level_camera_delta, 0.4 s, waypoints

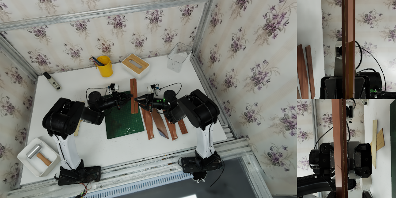R -71 743 422, -99 3 15, 2 100 -5, 25. L -108 740 450, 94 1 35, 1 -100 3, 4. Camera 877, -1 86 51, 100 1 0

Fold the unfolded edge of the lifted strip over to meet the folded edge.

R496518500490502494501 L500500500500500500496
